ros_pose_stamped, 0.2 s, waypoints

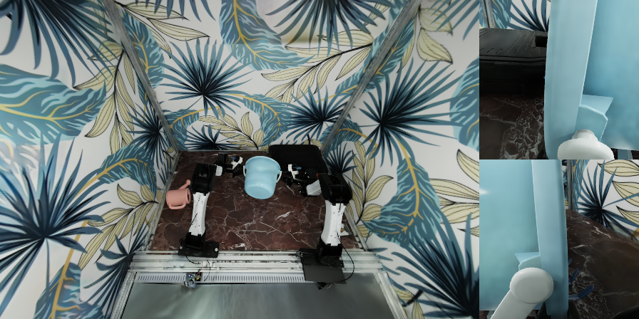R 424 -121 106, 24 97 -2, 97 -24 -4, 12. L 456 78 89, -2 -100 -9, -100 1 8, 12. Camera -133 90 914, 64 4 -77, 6 -100 0
right_pose: {position: {x: 0.4235, y: -0.1209, z: 0.1061}, orientation: {x: -0.571, y: -0.428, z: -0.542, w: 0.444}}
right_gripper: {position: 0.0123}
left_pose: {position: {x: 0.4559, y: 0.0785, z: 0.0888}, orientation: {x: 0.538, y: -0.505, z: 0.452, w: 0.501}}
left_gripper: {position: 0.0120}

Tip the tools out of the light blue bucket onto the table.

right_pose: {position: {x: 0.4382, y: -0.1179, z: 0.0956}, orientation: {x: -0.651, y: -0.332, z: -0.475, w: 0.490}}
right_gripper: {position: 0.0000}
left_pose: {position: {x: 0.4730, y: 0.0807, z: 0.0954}, orientation: {x: 0.611, y: -0.436, z: 0.375, w: 0.544}}
left_gripper: {position: 0.0000}
